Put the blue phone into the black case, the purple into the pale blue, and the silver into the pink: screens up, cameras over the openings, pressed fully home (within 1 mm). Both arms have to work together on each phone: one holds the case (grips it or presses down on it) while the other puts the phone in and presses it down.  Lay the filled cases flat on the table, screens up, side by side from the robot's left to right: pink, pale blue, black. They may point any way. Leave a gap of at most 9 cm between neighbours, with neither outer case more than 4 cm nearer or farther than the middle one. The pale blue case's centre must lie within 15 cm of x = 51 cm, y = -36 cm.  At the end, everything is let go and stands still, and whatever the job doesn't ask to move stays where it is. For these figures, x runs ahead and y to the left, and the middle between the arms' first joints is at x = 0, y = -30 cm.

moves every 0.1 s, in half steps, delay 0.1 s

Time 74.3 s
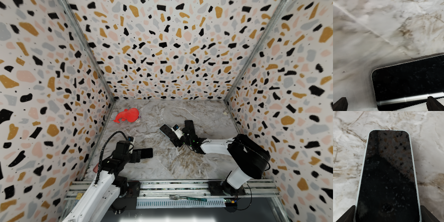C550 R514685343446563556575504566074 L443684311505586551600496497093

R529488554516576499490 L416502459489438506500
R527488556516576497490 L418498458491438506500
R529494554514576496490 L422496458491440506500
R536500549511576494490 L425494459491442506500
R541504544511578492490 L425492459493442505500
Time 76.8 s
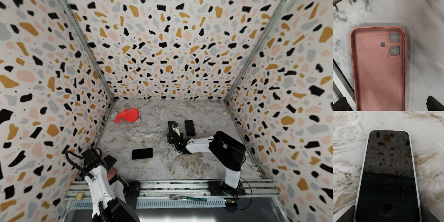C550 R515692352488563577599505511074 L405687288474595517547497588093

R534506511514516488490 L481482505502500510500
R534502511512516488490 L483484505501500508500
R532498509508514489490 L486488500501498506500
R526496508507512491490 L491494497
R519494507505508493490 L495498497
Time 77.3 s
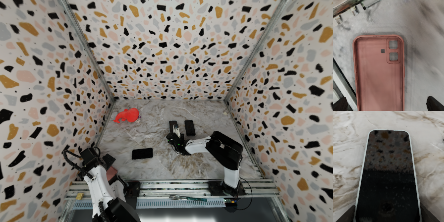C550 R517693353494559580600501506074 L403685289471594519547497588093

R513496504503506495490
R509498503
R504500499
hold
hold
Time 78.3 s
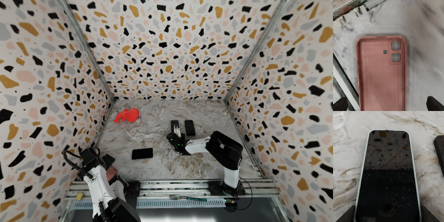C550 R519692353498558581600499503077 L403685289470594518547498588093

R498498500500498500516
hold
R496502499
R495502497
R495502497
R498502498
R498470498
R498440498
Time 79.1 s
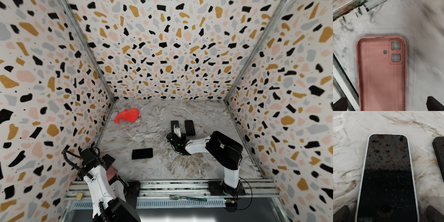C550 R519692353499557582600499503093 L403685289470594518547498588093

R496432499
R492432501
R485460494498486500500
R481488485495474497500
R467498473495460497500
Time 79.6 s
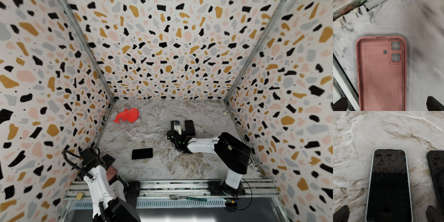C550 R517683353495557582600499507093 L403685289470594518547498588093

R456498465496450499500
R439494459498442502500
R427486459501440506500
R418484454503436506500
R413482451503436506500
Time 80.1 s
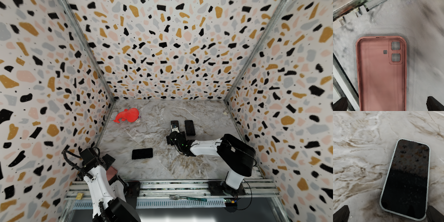C550 R511685347473560575594497535093 L403685289470594518547498588093

R415482449503434506500
R417480449501434508500
R418482444501434508500
R418482442501434508500
R418484440501434508500
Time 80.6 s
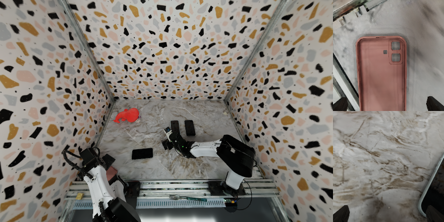C550 R499685339449561561576499565093 L403685289470594518547498588093

R416486441501434506500
R414486441501434506500
R412488443501434506500
R416496441501432504500
R421504436498432502500
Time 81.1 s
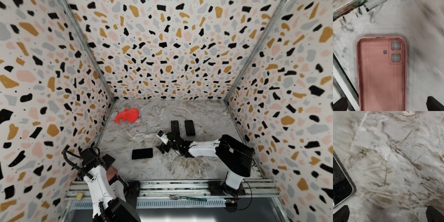C550 R486682332429558540549499587093 L403685289470594518547498588093

R424508433498432500500
R428508431496434501500
R446508442496448499500
R455510446496452499500
R462512449494456499500
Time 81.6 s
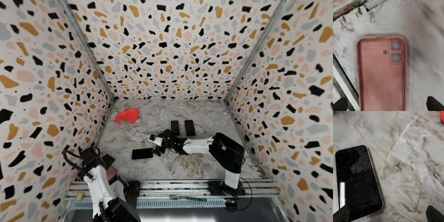C550 R475682324420558517519499598093 L403685289470594518547498588093

R462512451494458499500
R468512454494464499500
R473512456494468499500
R475512459493472497500
R476512463493474497500
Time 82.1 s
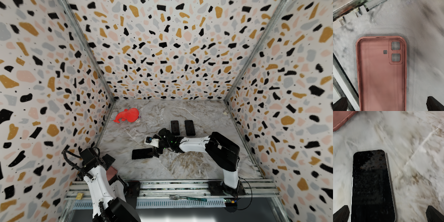C550 R469682320419558503503498600093 L403685289470594518547498588093

R478510465493474497500
R480510465494476499500
R482512466492476499500
R487514468492482499500
R490512473491484497500
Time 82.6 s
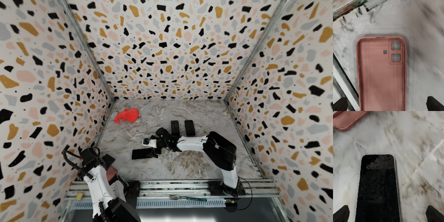C550 R466683318419558496494498600093 L403685289470594518547498588093

R494510475494488499500
R494508477494488499500
R495510479492490499500
R495510479492490499500
R495508483494492499500
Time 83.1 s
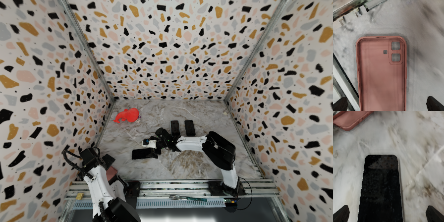C550 R466683317419558493491500600093 L403685289470594518547498588093

R496506486496494499500
R497500494
hold
hold
hold
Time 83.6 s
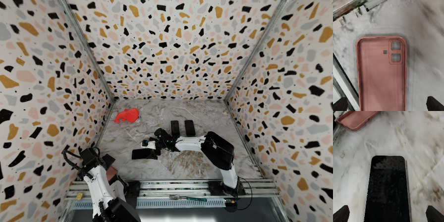C550 R465683315420558490488502599093 L403685289470594518547498588093

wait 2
R498516500 L495516497
R494528499 L491528493
R491536497 L489538492
R489530498502504502500 L494546491
R490512500503504506500 L499534494
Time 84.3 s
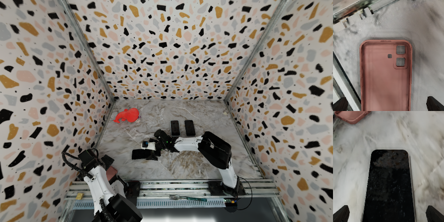C550 R465689314421560488488504599093 L401688288469594518545498589093

R492508503505504505500 L500528500
R497512507503506504500 L502528500
R501522504 L504532499
R503526504 L508536497
R505526503 L506534497
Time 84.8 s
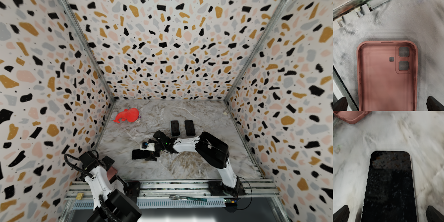C550 R464691314420558489487502599093 L400691288469593518546498589093

R505524503 L506530497
R506520501 L506524497
R506514501 L506518497
R506510501 L507516495
R506510501 L509516494
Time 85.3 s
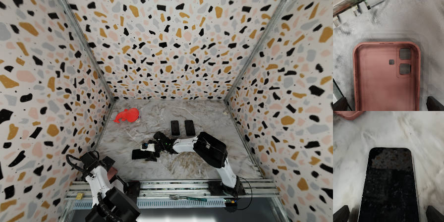C550 R463692314419558489487502599093 L400693288468593519546498589093

R506510501 L509516494
R506510501 L507514495
R506508501 L504508497
R502504502 L502504498
hold
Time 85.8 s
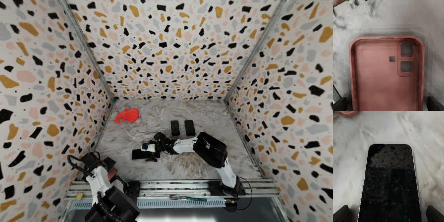C550 R464694314420559490489502599093 L401695288470594518547498588093

hold
hold
hold
hold
R500500500500498500463 L500500500500500500463
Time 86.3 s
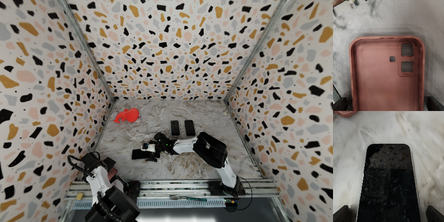C550 R464694315419559491490502599093 L401695288470594518547498588093

R500500500500498500463 L500500500500500500463
R500500500500498500480 L500500500500500500479
R500500500500498500486 L500500500498500500483
R500500500500498500486 L500500500498500500483
R500500500500498500486 L500500500500500500483
L500476500
L500454500
L507432519498508500490
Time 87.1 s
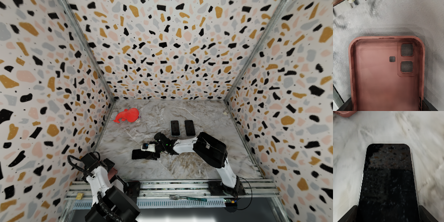C550 R464694315419559491490502599071 L401694287471594517547498588074

L510420537500516500490
L523438557498522500490
L528460562496520499490
L529480556493516497490
L524482559496510499490
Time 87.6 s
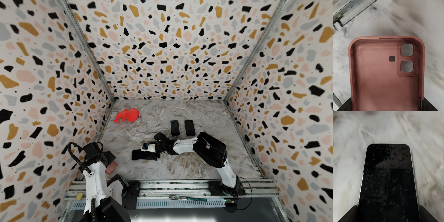C550 R464694314420559491489502599071 L406684300475594524563497577074

L521476568498508502490
L523474579501510504490
L512476561505504505490
L510476561507504507490
L517478566505506507490
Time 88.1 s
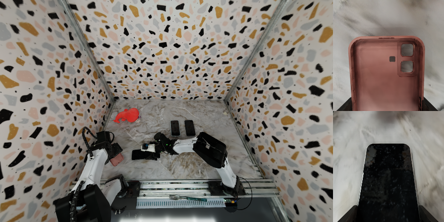C550 R464694314420559490489502599071 L412683310479595522570498571074

L528478585505514507490
L517478568507508505490
L518478564507506505490
L525480567507508505490
L539482581505514505490
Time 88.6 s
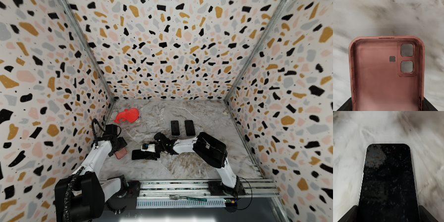C550 R464694314420559490489502599071 L419682322482595524578499563074

L526482563505510505490
L526482561507508505490
L532482562507510505490
L546484574505516505490
L536486559505512503490
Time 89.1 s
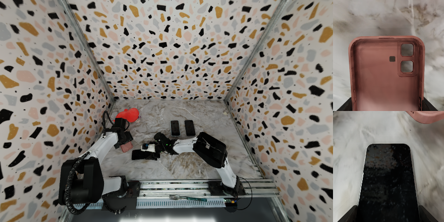C550 R464694314420559490489502599071 L428681334485595527585499552074

L535486557507510503490
L542488558505512503490
L555488568505516503490
L545488556505512503490
L544490550507510503490
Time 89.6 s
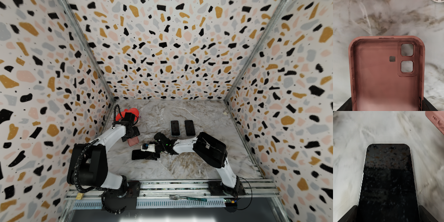C550 R464694314420559490489502599071 L439682344488595529591499541074

L551490551505512503490
L562494561505516503490
L548492549505512503490
L549492543505512503490
L555494542505514503490
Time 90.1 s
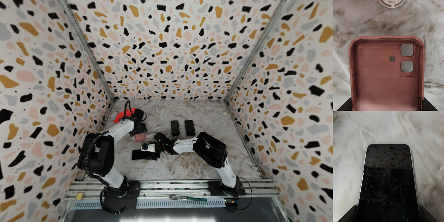C550 R464694314420559490489502599071 L449682352491595530595498532074

L569496552505518503490
L553496538503514504490
L554496536503514504490
L561496537503516504490
L574500543503520504490
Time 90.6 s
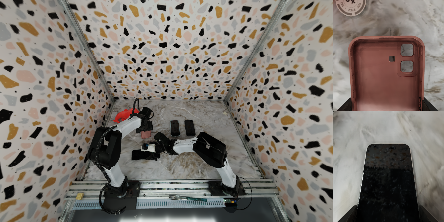C550 R464694314420559490489502599071 L461683359495594532597498522074

L557500529501516504490
L556502523501516504490
L561502525501516504490
L576506532500520502490
L560504521501516504490
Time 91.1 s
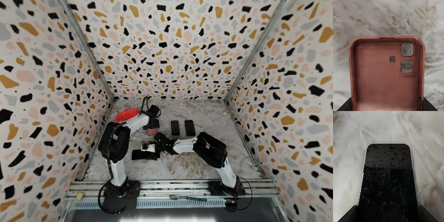C550 R464694314420559490489502599071 L475685365498594534599498511074

L561508515499518504490
L565510514498518502490
L562510520500516502490
L542520509498512502490
L521528503498506502490
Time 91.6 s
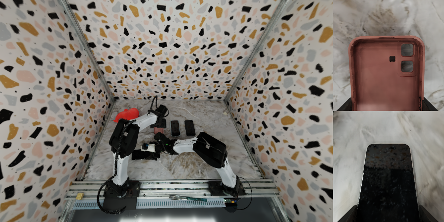C550 R464694314420559490489502599071 L486689368501594533600499500074

R500468500 L509528503
R500440500 L505528505
R500428500 L503526504
R505410505502512502490 L502524502
R506392511505524507490 L502524502
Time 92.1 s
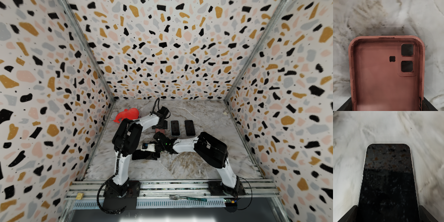C550 R466693314423562489490505599071 L487693368501594533600499499074

R508382525508540511490 L502518500
R513386528508548513490 L502514500
R521412531506554511490 L502510500498502502521
R526436538506558509490 L502508500498502502521
R527450544506560509490 L502508500498502502517
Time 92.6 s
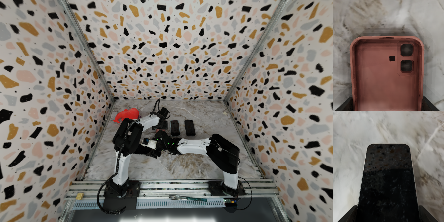C550 R470682318424564511517503599071 L488694368501594534600499499093

R526446548508562513490 L502508500
R522438551513562516490 L502506500
R521430553515562520490
R519428556516564522490 L501496530492500499500
R521430555516564522490 L499494559482500499500
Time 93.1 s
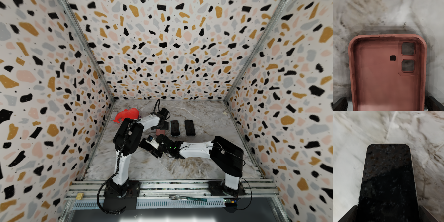C550 R476684324436568536549500587071 L488695369501595532600500498093

R525436555516564522490 L499498579471500499500
R529440554515564520490 L487506573464500502500
R531446554515566518490 L482510525466500503500
R535454553515566516490 L483512482470502505500
R535462553514566514490 L484508452474504504500
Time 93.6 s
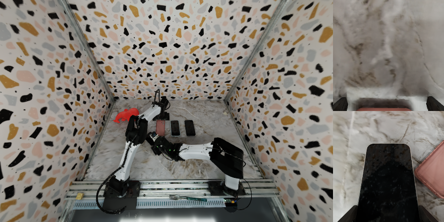C550 R482683331452565559576498565071 L488695387502597524600498500093

R533468553514568514490 L490506463482502503500
R533480553514568510490 L495504470486502502500
R538492551511568508490 L496504472488500502500
R542494546511564506490 L496504476490500502500
R541494540513558506490 L495502485492498501500
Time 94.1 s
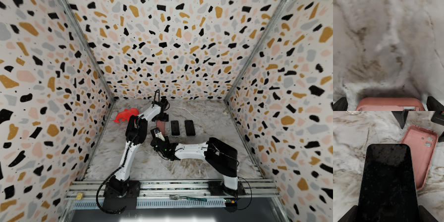C550 R487685338475563573594499534071 L488696385501598520600499498093

R538488534513550504490 L498502488
R531482527513538504490 L496502490
R526482524512532502490 L500502498498498500463
R524482524514528502490 L500502502500500500463
R524486524514528502490 L501502504502500500479
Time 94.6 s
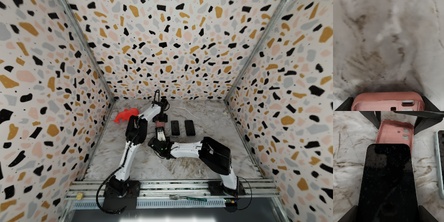C550 R490687342489563577599499515071 L487696382501599515600499499074

R526488524514526500490 L501502508504500499483
R526486524512526500490 L501502506504500499483
R522480521514522500490 L501502506504500499483
R517476518514518500490 L501502506
R517474518514514498490 L501502506
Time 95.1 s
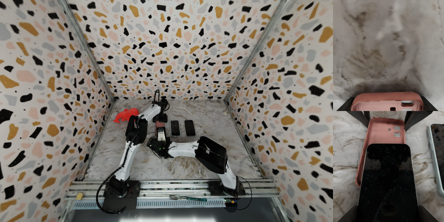C550 R491690342495563578600500507071 L487696382501599515600499499074

R515474516514512498490 L501502506
R515474516514510498490 L501502506
R515474516514510498490 L501502506
R512476514512508498490 L501502506
R510478511510506498490 L501502506
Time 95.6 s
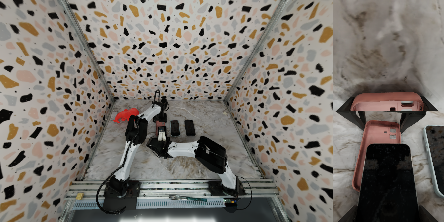C550 R492689343498561580600499504071 L487696382501599515600499499074

R506482509508504501490 L501502506
R503486506 L501502506
R500490502 L501502506
R498492502 L501502506
R496492501 L501502506
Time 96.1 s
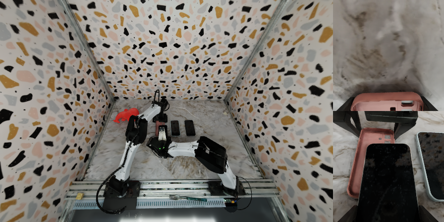C550 R493687344500558581600497502071 L487696382501599515600499499074

R496494501 L501502506
R498494498 L501502506
R498494498 L501502506
R500496498 L501502506
R500496498 L501502506
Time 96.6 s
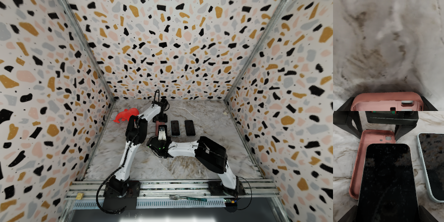C550 R493687345500558582600499502071 L487696382501599515600499499074

L501502506
L501502506
L501502506
L501502506
R502504498 L501502506
R502504498 L501502506
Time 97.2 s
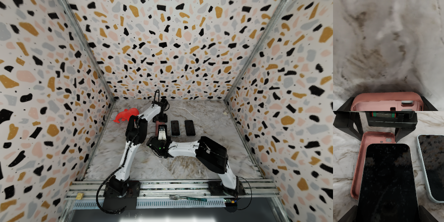C550 R493686345499557582600499502071 L487696382501599515600499499074

L501502506
L501502506
L501502506
R479508520 L501502506
R463514536500500500490 L501502506
R451518548 L501502506
R464532550 L501502506
R486548541496500490490 L501502506
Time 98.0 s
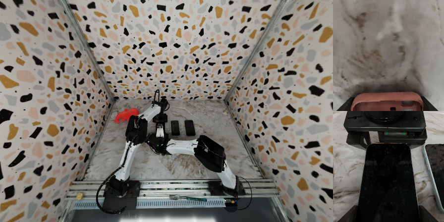C550 R487683351497555584600503501071 L487696382501599515600499499074

R499548535494500489490 L501502506
R497542531495498493490 L501502506
R492536528495498495490 L501502504
R492538526495498495490 L501502504
R492538526495498497490 L501502504
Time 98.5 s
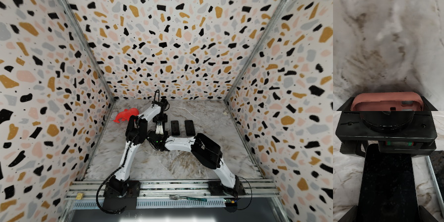C550 R488685356500555583600500500071 L487696382501599515600499499074

R492540524495498497490 L501502504
R493538517495498497490 L501502504
R490536516495498497490
R492536515495498497490
R492536513
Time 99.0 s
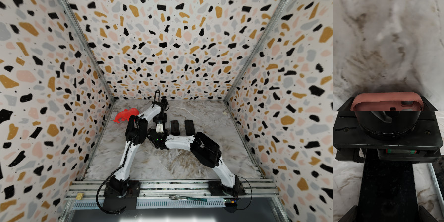C550 R488685359500555583600500500071 L487696382501599516600499499074

R491536509
R491536508
R491536508
R491534508
R491534508
R492532503
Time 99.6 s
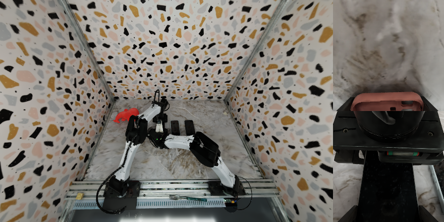C550 R488687360501556583600499500071 L487696382501599516600499499074

R494520499
R494506499
R494496501
R496496501
hold
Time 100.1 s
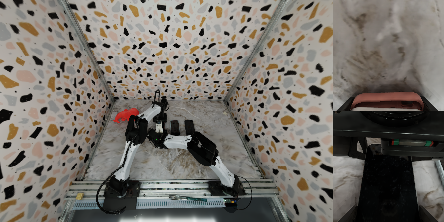C550 R487690360500557582600498501071 L487696382501599516600499499074

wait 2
R502502502500498500490
R505504503500496500490
R507504503500496500514
R504504501500496502514
R504504499498496500511
R511510492
